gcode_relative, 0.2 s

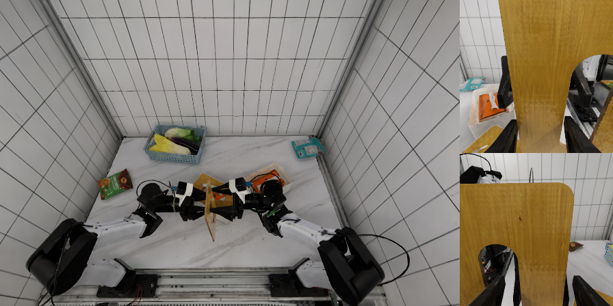R 204 -13 261, 0 100 8, 100 0 -3, 72. L 207 8 231, -1 -100 5, -100 1 0, 44. Camera -131 -63 885, 65 0 -76, 0 -100 0

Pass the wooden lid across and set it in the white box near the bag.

T1 G91 G1 X-0.1 Y-0.6 Z-0.8 A-0.2 B-0.2 C0.1 S70.3
T2 G91 G1 X0.0 Y0.0 Z0.0 A0.0 B0.0 C0.0 S0.0
